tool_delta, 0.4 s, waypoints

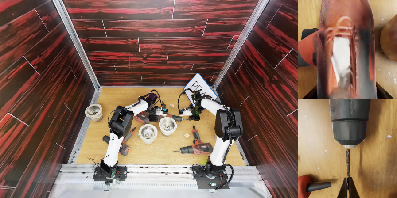R 311 850 490, -14 99 1, 9 0 100, 4. L 61 863 514, 45 89 3, -10 9 -99, 67. Camera 897, -1 78 63, 100 1 0

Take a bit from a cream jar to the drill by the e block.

R502502500500500500496 L500500500500500500459
